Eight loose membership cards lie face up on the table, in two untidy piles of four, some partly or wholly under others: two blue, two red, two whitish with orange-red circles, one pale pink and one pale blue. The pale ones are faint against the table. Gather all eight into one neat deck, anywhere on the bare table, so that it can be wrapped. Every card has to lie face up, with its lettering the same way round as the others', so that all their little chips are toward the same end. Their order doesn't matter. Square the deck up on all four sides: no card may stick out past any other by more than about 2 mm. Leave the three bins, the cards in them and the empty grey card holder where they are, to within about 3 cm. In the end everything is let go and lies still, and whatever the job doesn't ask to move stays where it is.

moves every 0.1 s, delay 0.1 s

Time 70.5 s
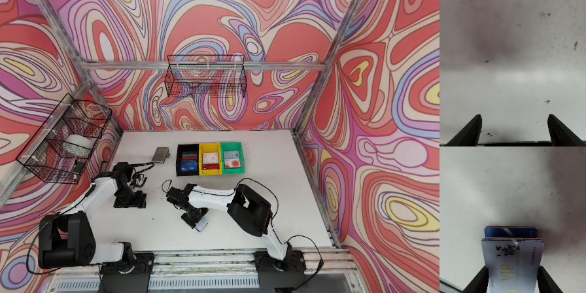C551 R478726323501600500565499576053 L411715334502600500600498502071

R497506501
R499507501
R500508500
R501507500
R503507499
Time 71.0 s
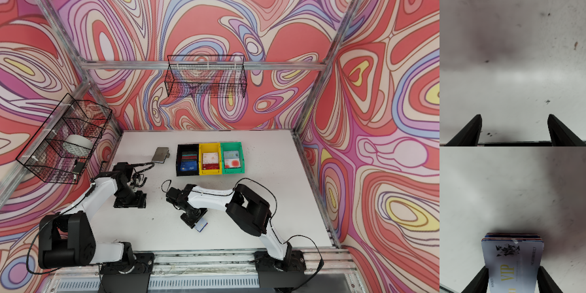C551 R477727323500600500565500576053 L411715334502600500600498502071

R504506498
R504506498
R505506498
R505506498
R505505498
R503503498
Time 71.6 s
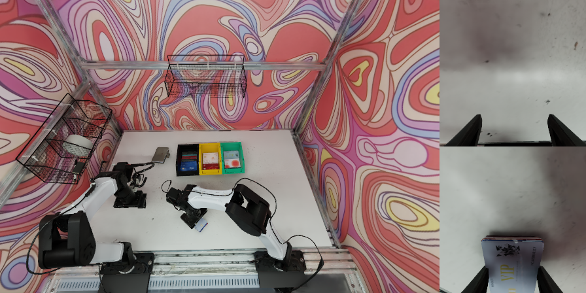C551 R477728323500600500565500576053 L411715334502600500600498502071

R501502499
hold
hold
hold
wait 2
R501500500499500500519
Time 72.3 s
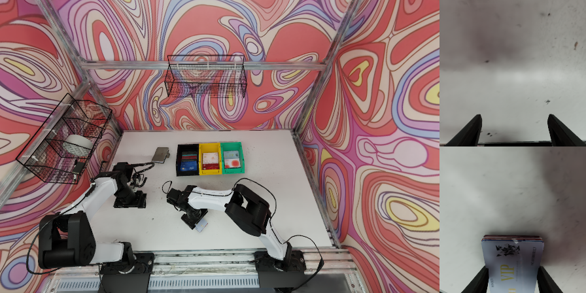C551 R478729323501600500565499576053 L411715334502600500600498502071

R501500500499500500519
R501500500500500500512
hold
hold
hold
